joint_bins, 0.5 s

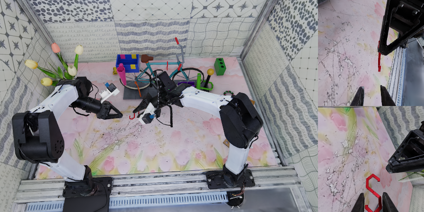R joints 39 106 75 -20 -47 -98, 270 81 158, -16 84 -52, 48 53 70, 21. L joints -2 95 68 -69 54 49, 266 164 160, -11 -82 -57, -68 -35 64, 20. Camera -117 2 858, 51 -2 -86, -5 -100 -1

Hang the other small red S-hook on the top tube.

128 128 128 128 128 128 0 128 128 128 128 128 128 59
